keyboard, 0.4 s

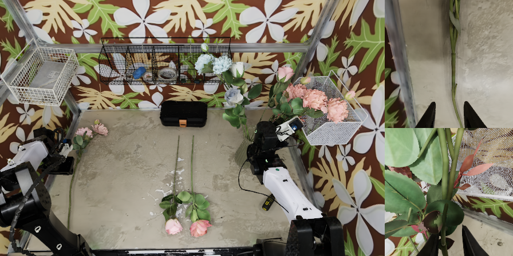R 328 611 499, 65 14 75, 63 46 -63, 30. L -529 827 417, -9 99 12, 100 9 2, 35. Camera 899, 0 78 62, 100 0 0

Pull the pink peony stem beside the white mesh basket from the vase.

-
